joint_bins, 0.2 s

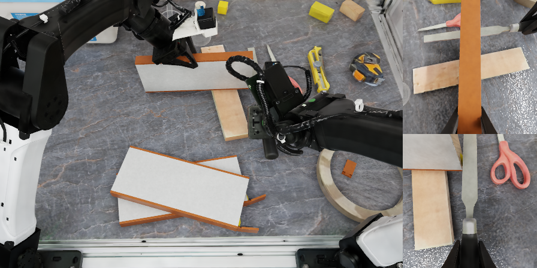R joints 34 81 41 -18 18 27, 298 -163 65, 57 2 -82, 4 -100 0, 20. L joints -25 131 116 -54 37 59, 425 -5 115, -1 -64 -77, -100 3 -1, 22. Camera -119 -8 727, 50 -2 -87, -1 -100 2

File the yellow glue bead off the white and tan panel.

125 134 129 137 127 125 0 128 129 130 126 129 128 0
